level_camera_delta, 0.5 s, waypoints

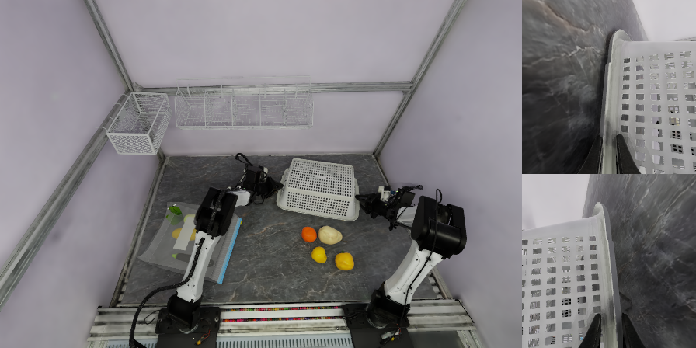R 434 839 563, -55 42 72, 36 90 -25, 20. L 92 868 650, 79 43 43, 49 -87 -2, 14. Camera 886, 0 77 64, 100 0 0

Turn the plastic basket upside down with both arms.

R502512514505489471489 L500489514515504524495
